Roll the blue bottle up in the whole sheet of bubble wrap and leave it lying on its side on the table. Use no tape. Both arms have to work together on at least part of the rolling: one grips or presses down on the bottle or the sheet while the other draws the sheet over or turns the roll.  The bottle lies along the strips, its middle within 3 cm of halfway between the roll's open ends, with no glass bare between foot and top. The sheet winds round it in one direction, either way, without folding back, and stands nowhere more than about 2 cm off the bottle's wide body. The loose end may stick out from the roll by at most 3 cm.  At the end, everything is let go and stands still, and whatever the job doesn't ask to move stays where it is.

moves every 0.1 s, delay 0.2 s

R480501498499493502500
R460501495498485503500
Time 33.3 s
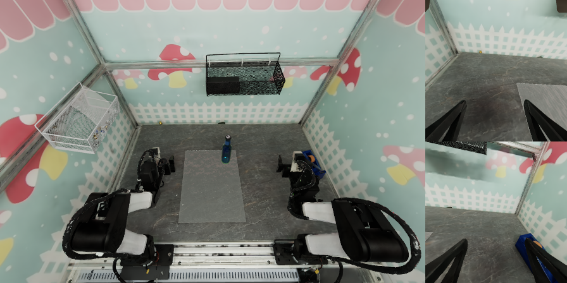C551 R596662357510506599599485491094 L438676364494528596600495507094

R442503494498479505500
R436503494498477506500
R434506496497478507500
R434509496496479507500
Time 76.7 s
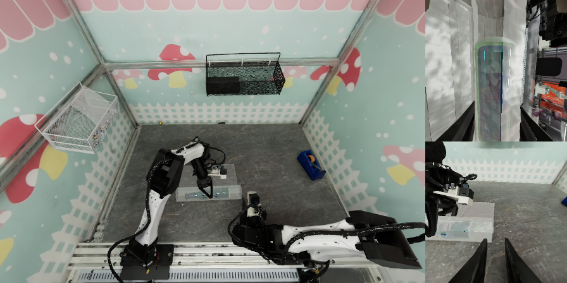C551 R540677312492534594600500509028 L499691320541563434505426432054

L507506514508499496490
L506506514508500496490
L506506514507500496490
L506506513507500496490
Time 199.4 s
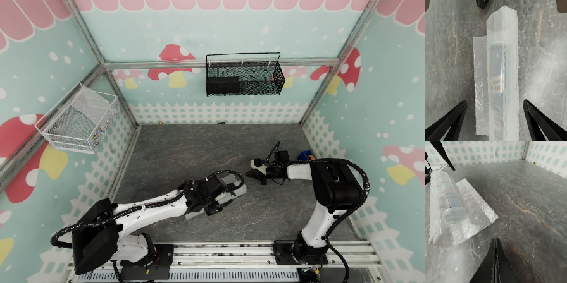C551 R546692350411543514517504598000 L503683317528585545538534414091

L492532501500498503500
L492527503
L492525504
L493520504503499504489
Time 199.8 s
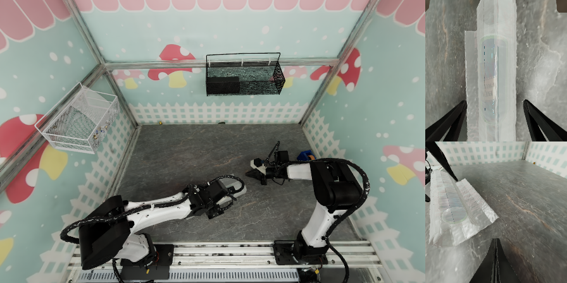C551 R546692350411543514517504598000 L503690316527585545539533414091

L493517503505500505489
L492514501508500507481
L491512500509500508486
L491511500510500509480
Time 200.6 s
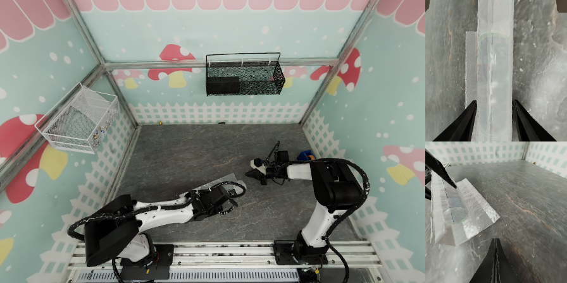C551 R546692350411543514517504598000 L504693318525580555539543419058

L486513502505499508486
L486513501503499508486
L487513500502499507490
L487513500502499507490
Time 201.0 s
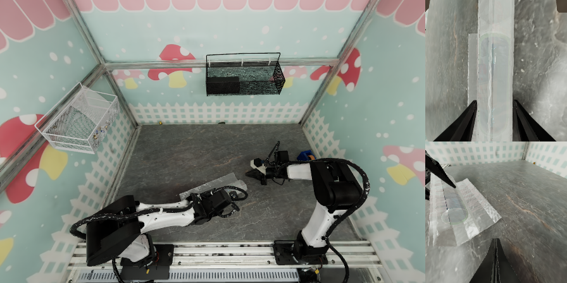C551 R546692350411543514517504598000 L504693318523577559537550421057

L487513499501499507490
L488512497499499506490
L490512495497500505490
L491512493496500505490
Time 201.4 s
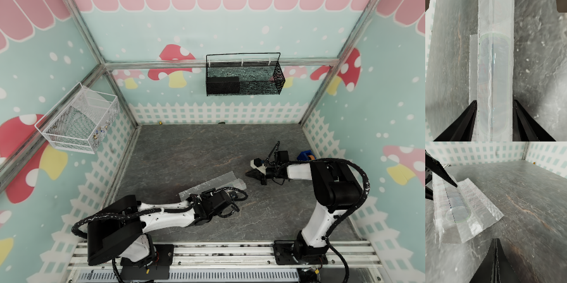C551 R546692350411543514517504598000 L503693319521574563537554424057

L491512493496501505490
L491512493496501505490
L491512493495501505490
L492512493495501504490
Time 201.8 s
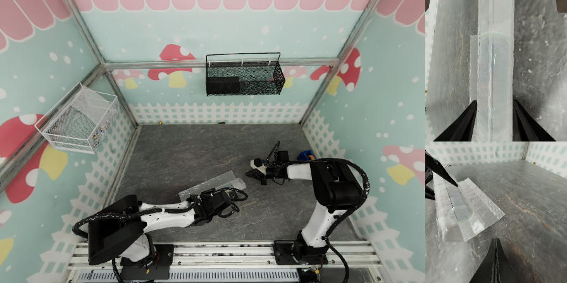C551 R546692350411543514517504598000 L503693320521573565537555425057

L492511492495501504490
L492511492495501504490
L492511492495501504490
L492512492495501505490
L492510494485501500490
L492507495476500496490
L493505497468500491490
L494504493464501489490
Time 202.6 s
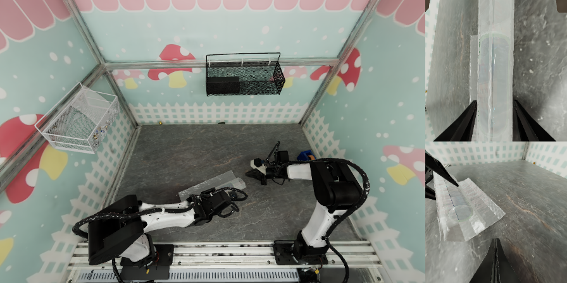C551 R546692350411543514517504598000 L503693321521574563538553425057

L496503487463503489490
L498503484463504489490
L500503482464505489490
L501504480464506488490
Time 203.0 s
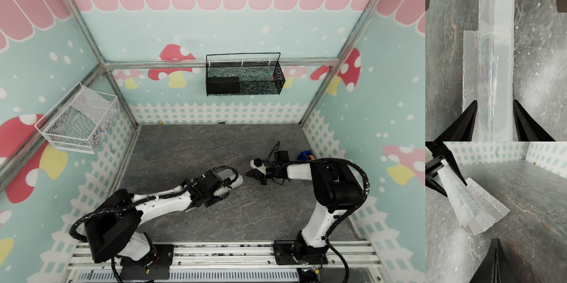C551 R546692350411543514517504598000 L501692325530585543546527415056

L502505478464506487490
L504505476464507487490
L505505473464507486490
L505505472464507486490
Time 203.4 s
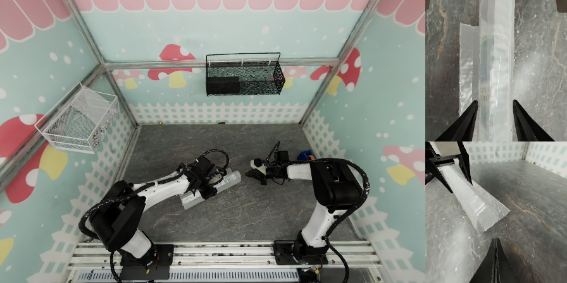C551 R546692350411543514517504598000 L500691328540589521549499413055

L504505470465507486490
L504506470465507487490
L503506469465507488490
L501506471466506489490
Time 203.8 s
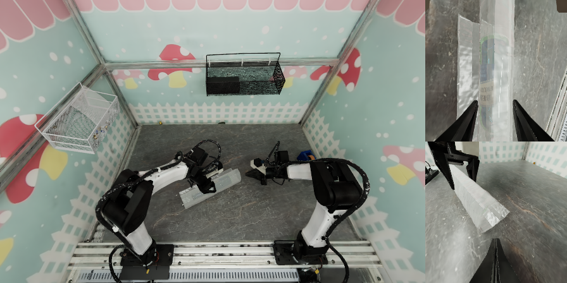C551 R546692350411543514517504598000 L500691330553585499546471416055

L499506472468505490490
L497506475470505491490
L496505479478505495490
L496505480485504498490
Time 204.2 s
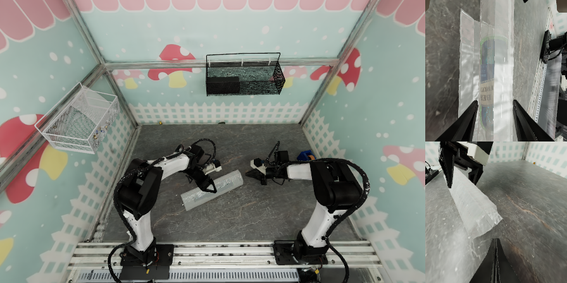C551 R546692350411543514517504598000 L502691327565572476537442427055

L496506481491504502490
L497506484494504503490
L497506487495503504490
L497506488495503504490
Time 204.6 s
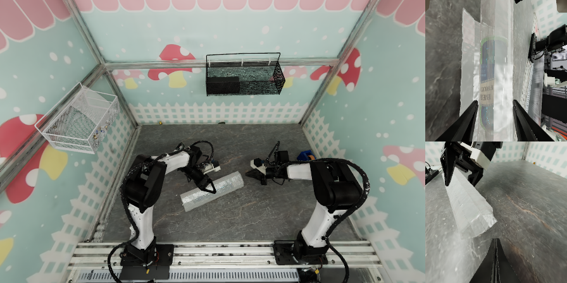C551 R546692350411543514517504598000 L501690325569565467532432434055

L497506488495502504490
L497506489496502504490
L497506491496502504490
L497506491496502504490
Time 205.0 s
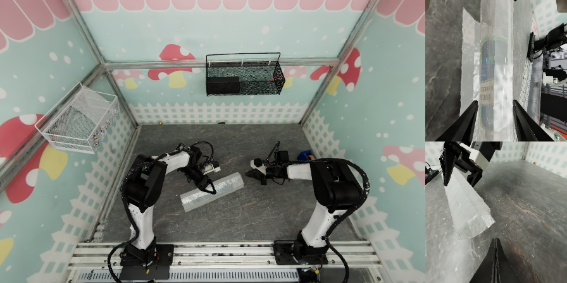C551 R546692350411543514517504598000 L501690325569564466531431434055

L497506492497502504490
L497506493497501504490
L497506494498501504490
L497506494498501504490
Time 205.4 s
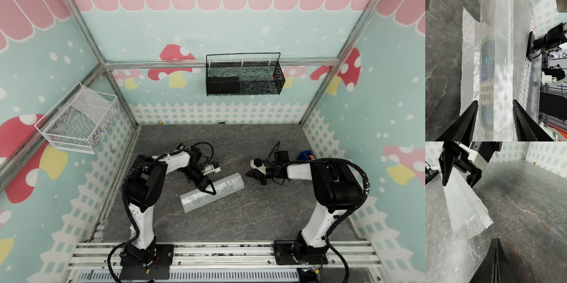C551 R546692350411543514517504598000 L501690324569563464530430435055

L497506495498501504490
L497506495498501504490
L497506495498501504490
L497506495498501504490
L497506495498501504490
L497506496498501504490
L497506496499501504490
L497506496499501504490
L497506496499501504490
L497506496499501504490
L497506497499501504490
L496504499504501507508
L495502502509500509500
L493501506513500511514
L491500511516500512507
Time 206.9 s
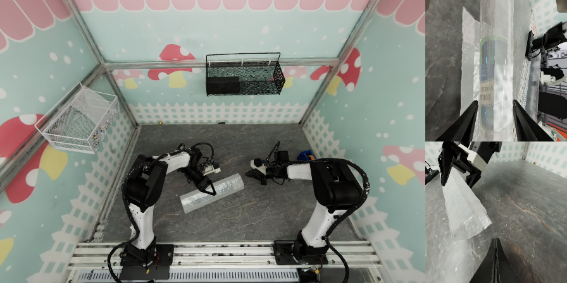C551 R546692350411543514517504598000 L501690323568563464530430435055

L491495519518499510508
L492489528521498507500
L493487532522498505510
L494487535522498504507
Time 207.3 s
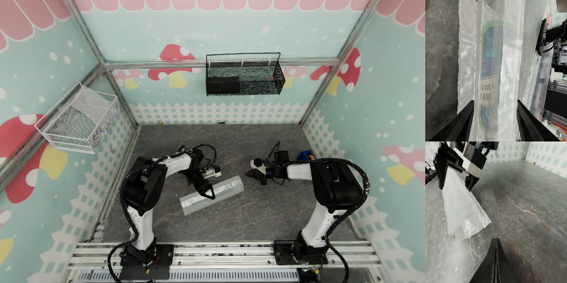C551 R546692350411543514517504598000 L499693321559573466536438430066

L495486536521498503507
L495486537520498502500
L495486538519498501506
L496486540519498501500
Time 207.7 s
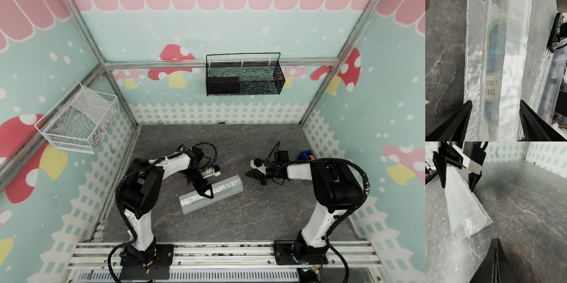C551 R546692350411543514517504598000 L496694323553580473540448424076

L495485542519498500506
L495485542518498499500
L495477542516498498506
L497470541515498497505
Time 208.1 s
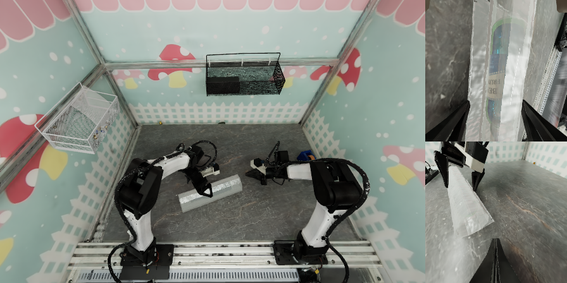C551 R546692350411543514517504598000 L495694326550583476541453422083

L501464536513499496500
L505461527511499494500
L507460519508499494500
L507459515508499493500
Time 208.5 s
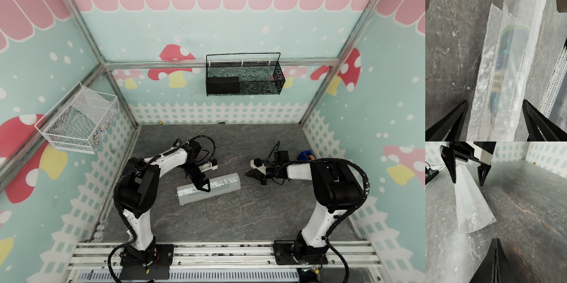C551 R546692350411543514517504598000 L492691333547587483543461419088

L508461515508499492500
L509465515508499492500
L509467515509499492500
L509468517510499491500
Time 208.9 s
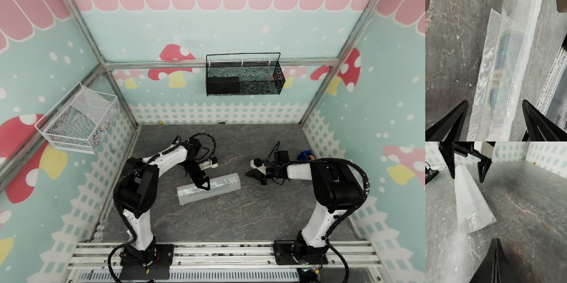C551 R546692350411543514517504598000 L491688333545587482544461419088

L510468517510499491500
L510468517510499491500
L509471515509499491500
L508478510506500493500
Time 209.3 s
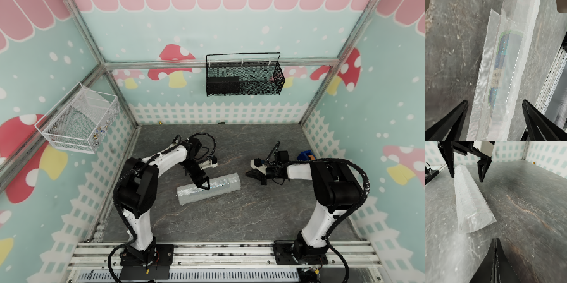C551 R546692350411543514517504598000 L491687334545587483544461419088

L506489505503500495500
L504498502
L502502500
L501502500
